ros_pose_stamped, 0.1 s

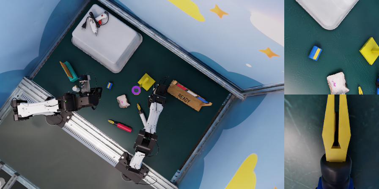R 402 -189 14, -3 -2 -100, 57 -82 0, 26. L 261 128 237, 58 0 -82, 58 -70 42, 52. Camera 313 -144 1471, 6 4 -100, 58 -81 0
right_pose: {position: {x: 0.4017, y: -0.1889, z: 0.0141}, orientation: {x: 0.954, y: 0.300, z: -0.017, w: 0.007}}
right_gripper: {position: 0.0262}
left_pose: {position: {x: 0.2606, y: 0.1277, z: 0.2373}, orientation: {x: 0.878, y: 0.369, z: 0.279, w: 0.119}}
left_gripper: {position: 0.0517}

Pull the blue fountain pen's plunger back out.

right_pose: {position: {x: 0.3973, y: -0.1868, z: 0.0404}, orientation: {x: 0.958, y: 0.285, z: -0.020, w: -0.004}}
right_gripper: {position: 0.0000}
left_pose: {position: {x: 0.2528, y: 0.0892, z: 0.2403}, orientation: {x: 0.878, y: 0.343, z: 0.292, w: 0.161}}
